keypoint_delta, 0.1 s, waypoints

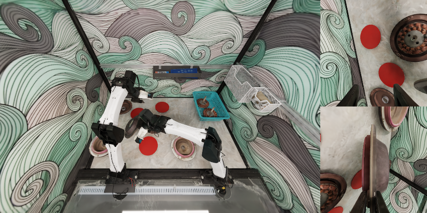R -149 608 336, -66 69 31, -70 -71 10, 11. L -120 501 501, 38 84 38, -18 48 -86, 54. Camera 795, 0 76 65, 100 0 0

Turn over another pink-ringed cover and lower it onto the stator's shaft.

R498500500491489504508505501 L510508507487506492509501494
